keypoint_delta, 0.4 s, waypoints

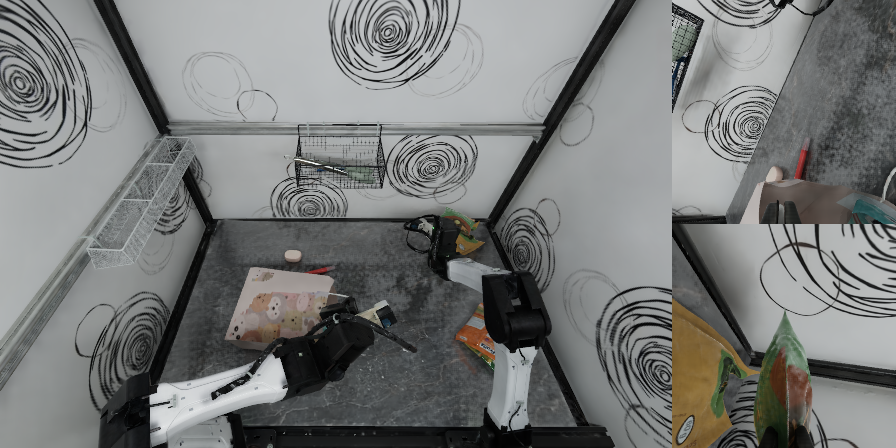R 387 738 663, 47 27 84, 15 -96 23, 8. L 37 639 331, 24 38 89, 42 79 -45, 4. Camera 892, 0 74 67, 100 -1 0

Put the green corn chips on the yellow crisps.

R512506521527494485526507481 L500500499502494502505502498
